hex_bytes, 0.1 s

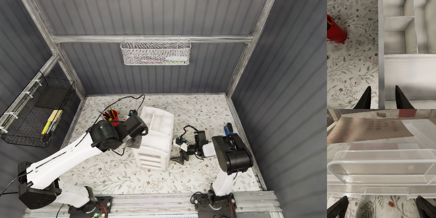R 52 856 378, -90 42 13, 16 5 99, 97. L -139 617 340, 7 84 53, 98 3 -18, 36. Camera 886, -1 77 63, 100 1 0

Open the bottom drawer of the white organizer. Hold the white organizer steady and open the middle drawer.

8087FE81A8067FF7ED6A07F080181280C7F4803F82
